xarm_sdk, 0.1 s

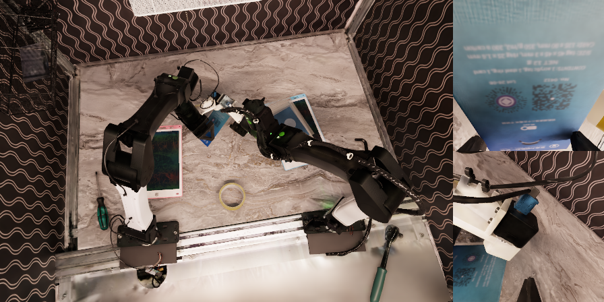R 366 1 152, 74 46 -50, 65 -67 36, 0. L 319 99 80, -24 -38 -89, -73 -53 43, 75. Camera -25 36 918, 31 -1 -95, -7 -100 -2
right.set_servo_cartesian([366.2, 1.1, 152.4, 144.4, -52.3, 73.9])
right.set_gripper_position(0)
left.set_servo_cartesian([318.6, 98.6, 80.4, 154.5, -8.7, -50.0])
left.set_gripper_position(689)

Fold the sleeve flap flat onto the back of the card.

right.set_servo_cartesian([369.0, 5.0, 140.9, 144.9, -50.0, 74.0])
left.set_servo_cartesian([318.6, 98.6, 80.4, 154.5, -8.6, -50.0])
left.set_gripper_position(596)
